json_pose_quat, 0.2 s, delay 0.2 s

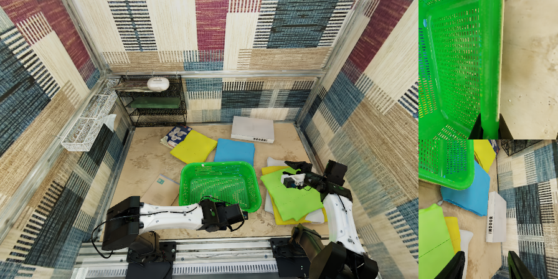R 275 -291 199, 73 54 -42, 52 -4 85, 49. L 128 10 95, 43 -19 -88, -90 0 -44, 13. Camera -112 60 890, 63 -1 -77, -3 -100 -1
{"right": {"position": [0.275, -0.291, 0.199], "rotation": [0.156, 0.504, 0.676, 0.515], "gripper": 0.049}, "left": {"position": [0.128, 0.010, 0.095], "rotation": [0.095, -0.671, 0.701, -0.223], "gripper": 0.013}}

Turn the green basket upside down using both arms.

{"right": {"gripper": 0.050}, "left": {"position": [0.117, 0.016, 0.083], "rotation": [0.055, -0.679, 0.709, -0.183], "gripper": 0.055}}
